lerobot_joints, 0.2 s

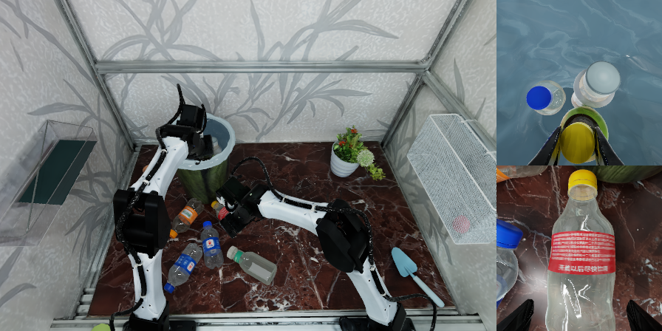R joints 51 130 103 -43 1 6, 332 94 51, 24 25 -94, 70 -71 -1, 86. L joints -10 118 114 -50 -2 -16, 526 211 203, 56 -7 -82, 7 -99 13, 31. Camera -109 60 886, 64 -1 -77, -1 -100 0
{"right_j1.pos": 50.9, "right_j2.pos": 129.9, "right_j3.pos": 103.2, "right_j4.pos": -42.9, "right_j5.pos": 1.3, "right_j6.pos": 5.8, "right_grip.pos": 94, "left_j1.pos": -10.1, "left_j2.pos": 118.5, "left_j3.pos": 113.6, "left_j4.pos": -50.0, "left_j5.pos": -1.5, "left_j6.pos": -16.0, "left_grip.pos": 34}

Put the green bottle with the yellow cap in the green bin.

{"right_j1.pos": 50.9, "right_j2.pos": 133.2, "right_j3.pos": 103.7, "right_j4.pos": -42.4, "right_j5.pos": 2.0, "right_j6.pos": 6.2, "right_grip.pos": 85, "left_j1.pos": -9.9, "left_j2.pos": 116.5, "left_j3.pos": 111.2, "left_j4.pos": -49.3, "left_j5.pos": -0.2, "left_j6.pos": -15.9, "left_grip.pos": 30}
